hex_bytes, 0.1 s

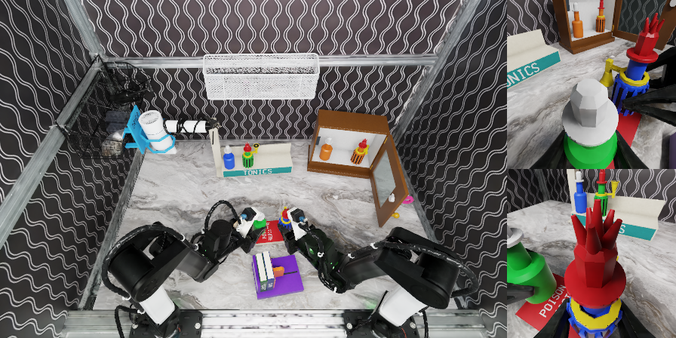R 104 805 408, -48 32 82, 86 0 50, 44. L 10 804 405, 71 31 63, 66 0 -75, 44. Camera 888, -1 78 62, 100 1 0

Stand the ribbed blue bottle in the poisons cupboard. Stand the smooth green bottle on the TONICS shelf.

7FF8AB8287997E681AA628427A886F8738027DAA62
